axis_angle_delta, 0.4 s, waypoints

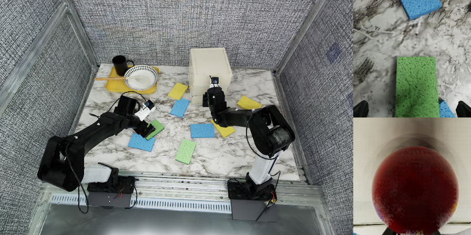R 455 -134 119, 91 6 -42, 7 -100 1, 31. L 277 176 88, 43 -40 -81, -68 -73 0, 93. Camera -200 6 900, 54 3 -84, 5 -100 0

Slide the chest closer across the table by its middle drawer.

right position: 0.1 -1.0 0.1; rotation: 0.05 -0.16 -0.99 3.4; gripper: 0.0
left position: 0.0 0.0 0.0
